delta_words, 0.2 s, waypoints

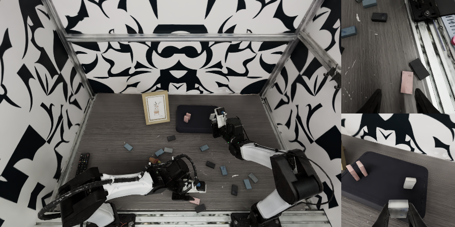R 239 774 555, -24 44 87, 95 -8 31, 23. L 101 832 219, 67 74 -7, -15 4 -99, 46. Camera 900, 1 79 62, 100 -1 0

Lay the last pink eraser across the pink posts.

R right 6 away 27 tipaway 8 cw 3 tipleft 6 close 11 L right 1 down 16 near 16 tipnear 2 cw 6 tipleft 3 open 1
